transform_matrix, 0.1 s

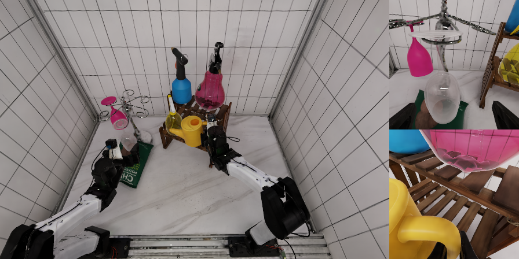R 443 -134 226, 94 13 -31, 15 -99 4, 15. L 359 237 209, 99 -8 -10, -7 -99 8, 92. Camera -126 -59 887, 65 -1 -76, -1 -100 0
right matrix: 0.297 0.147 0.943 0.443 0.084 -0.988 0.128 -0.134 0.951 0.041 -0.306 0.226; gripper: 0.015
left matrix: 0.105 -0.068 0.992 0.359 0.076 -0.994 -0.076 0.237 0.992 0.083 -0.100 0.209; gripper: 0.092

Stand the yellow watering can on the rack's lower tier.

right matrix: 0.238 0.137 0.962 0.466 0.029 -0.991 0.134 -0.144 0.971 -0.004 -0.240 0.219; gripper: 0.000
left matrix: 0.104 -0.067 0.992 0.359 0.076 -0.994 -0.075 0.237 0.992 0.083 -0.098 0.209; gripper: 0.093
